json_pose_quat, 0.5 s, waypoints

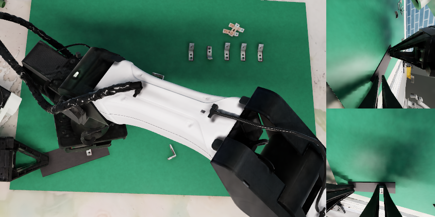R 229 54 23, -5 11 -99, 19 -97 -12, 7. L 197 133 18, 8 -85 -52, -18 -53 83, 6. Camera 1 -3 854, 32 -8 -94, -4 -100 7
{"right": {"position": [0.229, 0.054, 0.023], "rotation": [0.056, -0.994, -0.097, 0.021], "gripper": 0.007}, "left": {"position": [0.197, 0.133, 0.018], "rotation": [0.483, 0.870, -0.060, 0.082], "gripper": 0.006}}

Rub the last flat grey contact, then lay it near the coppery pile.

{"right": {"position": [0.208, 0.116, 0.022], "rotation": [0.042, -0.995, -0.089, 0.017], "gripper": 0.000}, "left": {"position": [0.185, 0.142, -0.003], "rotation": [0.444, 0.894, -0.035, 0.055], "gripper": 0.007}}
